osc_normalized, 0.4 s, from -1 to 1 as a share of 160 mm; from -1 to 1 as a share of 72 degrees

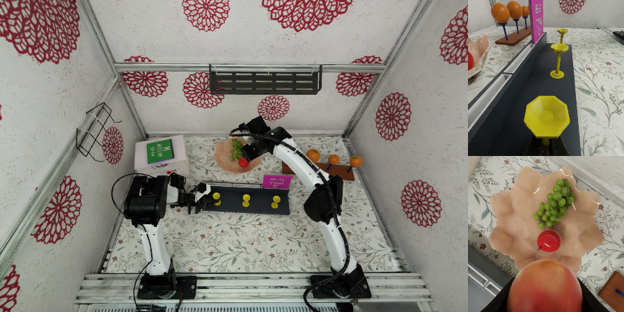R 488 1 175, 46 26 -85, 56 -83 5, 55. L 327 151 42, 11 -97 -24, -99 -12 0, 6. Camera -115 75 894, 63 -1 -78, 0 -100 0

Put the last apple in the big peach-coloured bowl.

[0.302, -0.002, -0.164, 0.070, -0.081, -0.082, 0.05, -0.006, -0.001, 0.017, -0.012, -0.006, 0.001, 1.00]
